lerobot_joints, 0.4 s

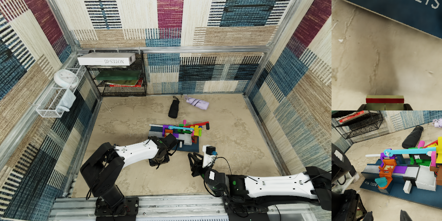R joints 79 58 19 16 51 43, 181 -57 168, 87 43 -26, 30 -86 -42, 29. L joints -49 93 54 -45 -9 -61, 209 110 35, 16 5 -99, 23 -97 -1, 35. Camera -109 69 863, 63 0 -78, -2 -100 -1
{"right_j1.pos": 79.1, "right_j2.pos": 58.1, "right_j3.pos": 19.4, "right_j4.pos": 15.9, "right_j5.pos": 50.6, "right_j6.pos": 43.3, "right_grip.pos": 33, "left_j1.pos": -48.8, "left_j2.pos": 93.4, "left_j3.pos": 54.0, "left_j4.pos": -45.4, "left_j5.pos": -9.2, "left_j6.pos": -61.2, "left_grip.pos": 40}

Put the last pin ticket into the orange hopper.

{"right_j1.pos": 79.1, "right_j2.pos": 58.1, "right_j3.pos": 19.4, "right_j4.pos": 15.9, "right_j5.pos": 50.6, "right_j6.pos": 43.3, "right_grip.pos": 33, "left_j1.pos": -46.9, "left_j2.pos": 96.7, "left_j3.pos": 68.4, "left_j4.pos": -57.5, "left_j5.pos": -8.4, "left_j6.pos": -53.5, "left_grip.pos": 36}
